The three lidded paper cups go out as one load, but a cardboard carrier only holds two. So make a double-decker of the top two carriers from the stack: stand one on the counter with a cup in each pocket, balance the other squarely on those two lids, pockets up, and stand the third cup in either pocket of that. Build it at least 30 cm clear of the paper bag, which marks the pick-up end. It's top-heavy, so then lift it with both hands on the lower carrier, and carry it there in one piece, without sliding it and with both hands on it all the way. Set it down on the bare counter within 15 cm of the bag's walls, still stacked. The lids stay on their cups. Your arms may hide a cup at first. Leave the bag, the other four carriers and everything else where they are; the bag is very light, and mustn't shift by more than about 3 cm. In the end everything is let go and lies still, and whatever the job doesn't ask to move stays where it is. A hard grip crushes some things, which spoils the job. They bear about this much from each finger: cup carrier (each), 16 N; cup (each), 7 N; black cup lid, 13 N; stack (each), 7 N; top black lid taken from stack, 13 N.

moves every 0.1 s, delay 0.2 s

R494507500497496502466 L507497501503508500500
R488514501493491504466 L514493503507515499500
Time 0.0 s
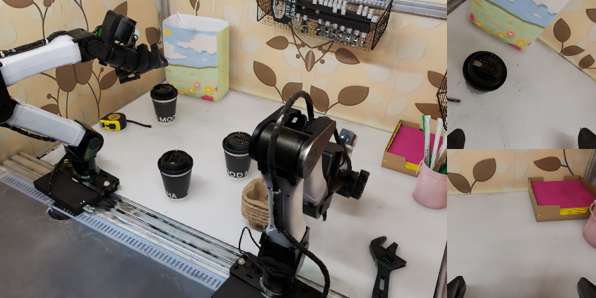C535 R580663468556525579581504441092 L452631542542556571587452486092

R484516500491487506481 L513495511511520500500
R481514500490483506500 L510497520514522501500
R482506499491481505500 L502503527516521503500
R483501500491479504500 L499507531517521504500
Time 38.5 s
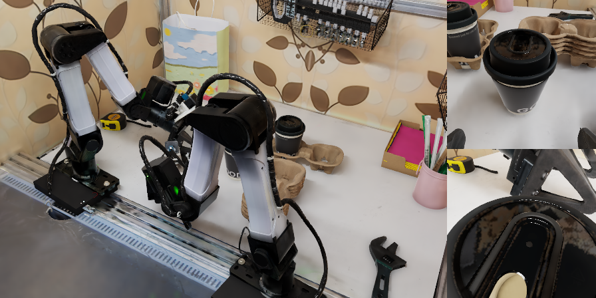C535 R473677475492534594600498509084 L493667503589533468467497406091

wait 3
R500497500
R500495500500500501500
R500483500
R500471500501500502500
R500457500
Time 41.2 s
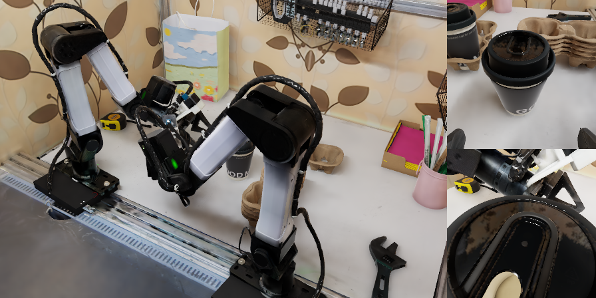C535 R472659475492534594600498509076 L493667503589533468467497406091

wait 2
R503501499498498497500
R507502497495496494500
R516492499494495494500
R524482501494495494500
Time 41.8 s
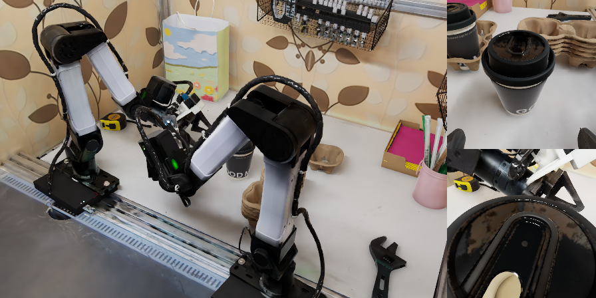C535 R473659475492535593599497510076 L493667503589533468467497406091

R530470504496494497500
R531463505497493498500
R530461507498491499500
R527459509499489500500
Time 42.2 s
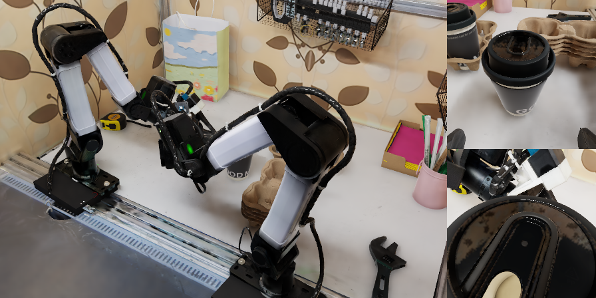C535 R484648477491537593599497511076 L493667503589533468467497406091

R525465511500488501500
R524472512501488501500
R518481509500488501500
R518487510500489501500
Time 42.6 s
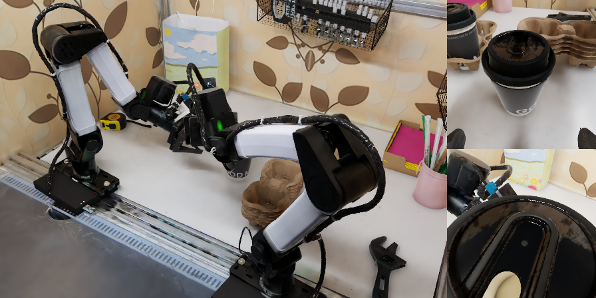C535 R498637481487535593599499514076 L493667503589533468467497406091

R520487511501489501500
R524485513503490501500
R526485513503490501500
R525485513504490501500
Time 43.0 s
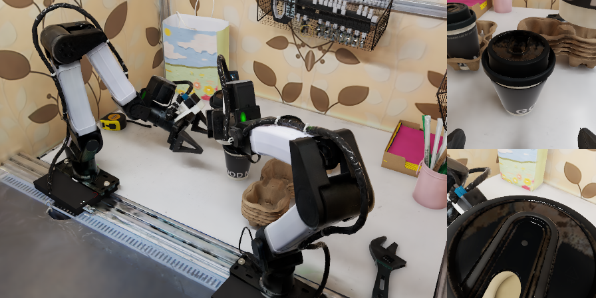C535 R510637485485537592599499516076 L493667503589533468467497406091

R525485514504490501500
R512485512504490501500
R513486513504491501500
R518486515504491501500
